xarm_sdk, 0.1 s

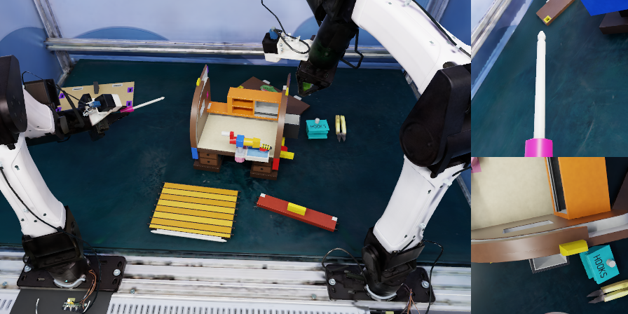R 322 -159 239, 26 19 -95, 93 -31 20, 23. L 379 280 106, 65 -71 -27, -69 -39 -62, 13. Camera -296 -34 686, 67 3 -74, 4 -100 0
right.set_servo_cartesian([322.3, -158.7, 238.8, 168.3, -14.8, 74.7])
right.set_gripper_position(202)
left.set_servo_cartesian([379.4, 279.5, 106.5, -113.7, -47.5, -119.9])
left.set_gripper_position(117)

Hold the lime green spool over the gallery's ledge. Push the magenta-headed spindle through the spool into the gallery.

right.set_servo_cartesian([331.4, -122.6, 257.4, 162.8, -15.8, 77.7])
right.set_gripper_position(0)
left.set_servo_cartesian([392.7, 270.9, 115.8, -106.0, -41.1, -129.6])
left.set_gripper_position(0)
